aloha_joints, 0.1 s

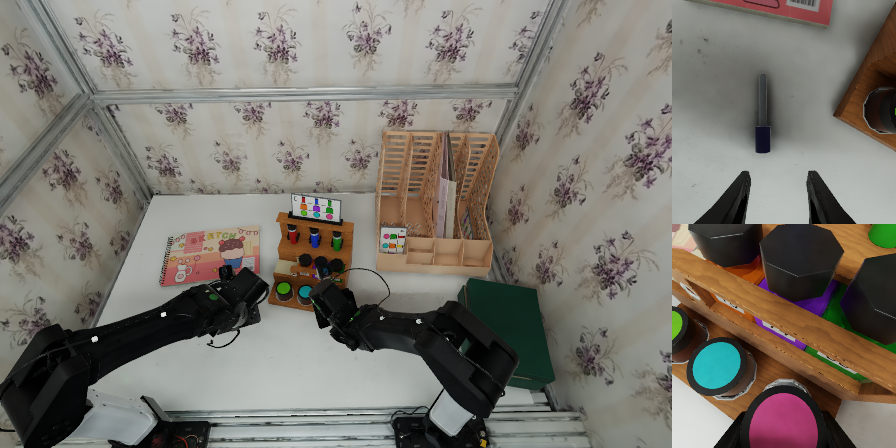R joints 46 93 41 4 21 19, 307 -62 56, 70 21 -69, 33 -94 4, 44. L joints -41 84 50 -39 -20 -55, 261 156 73, 45 9 -89, 28 -96 5, 40. Camera -127 -76 873, 65 -1 -76, -2 -100 0
[-0.714, 1.459, 0.867, -0.677, -0.356, -0.956, 0.45, 0.804, 1.631, 0.722, 0.067, 0.363, 0.333, 0.49]

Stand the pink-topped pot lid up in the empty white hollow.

[-0.707, 1.480, 0.846, -0.703, -0.358, -0.960, 0.44, 0.805, 1.644, 0.719, 0.099, 0.411, 0.338, 0.00]
